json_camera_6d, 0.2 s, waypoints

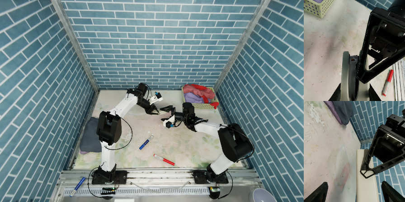R 71 93 859, -91 -7 40, -13 -88 -45, 82. L 37 74 857, 75 49 45, 23 45 -86, 37. Camera 895, 2 -64 -77
{"right": {"position": [0.071, 0.093, 0.859], "rotation": [-0.387, 0.466, -0.796, -0.129, -0.882, -0.453], "gripper": 0.082}, "left": {"position": [0.037, 0.074, 0.857], "rotation": [0.627, -0.746, -0.225, 0.228, 0.452, -0.862], "gripper": 0.037}}

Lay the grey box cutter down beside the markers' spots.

{"right": {"position": [0.063, 0.075, 0.859], "rotation": [-0.422, 0.475, -0.772, -0.104, -0.871, -0.479], "gripper": 0.084}, "left": {"position": [0.038, 0.074, 0.857], "rotation": [0.628, -0.745, -0.225, 0.232, 0.455, -0.860], "gripper": 0.000}}
